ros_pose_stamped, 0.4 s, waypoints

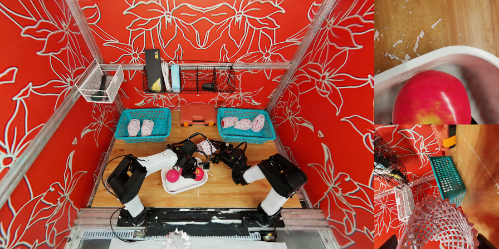R 340 -68 120, 71 70 -11, -28 14 -95, 77. L 212 21 51, -4 -45 -89, -99 11 -1, 57. Camera -126 57 875, 64 1 -77, 1 -100 -1
right_pose: {position: {x: 0.3403, y: -0.0684, z: 0.1201}, orientation: {x: -0.634, y: 0.388, z: -0.161, w: 0.649}}
right_gripper: {position: 0.0771}
left_pose: {position: {x: 0.2118, y: 0.0212, z: 0.0507}, orientation: {x: 0.649, y: -0.725, z: 0.157, w: 0.169}}
left_gripper: {position: 0.0568}

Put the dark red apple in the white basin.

right_pose: {position: {x: 0.3426, y: -0.0679, z: 0.1270}, orientation: {x: -0.623, y: 0.382, z: -0.170, w: 0.661}}
right_gripper: {position: 0.0719}
left_pose: {position: {x: 0.2067, y: 0.0180, z: 0.0509}, orientation: {x: 0.641, y: -0.727, z: 0.162, w: 0.186}}
left_gripper: {position: 0.0520}
